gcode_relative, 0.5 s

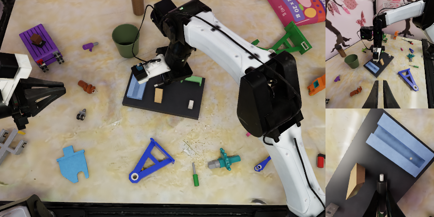R 390 9 36, -9 23 -97, 91 41 2, 15. L 251 231 236, 44 -85 -30, -89 -46 0, 9. Camera -2 12 712, 41 1 -91, 1 -100 -1

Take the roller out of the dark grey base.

T1 G91 G1 X-4.8 Y-1.8 Z28.7 A-0.7 B1.2 C0.0 S0.0
T2 G91 G1 X0.0 Y0.0 Z0.0 A0.0 B0.0 C0.0 S8.4
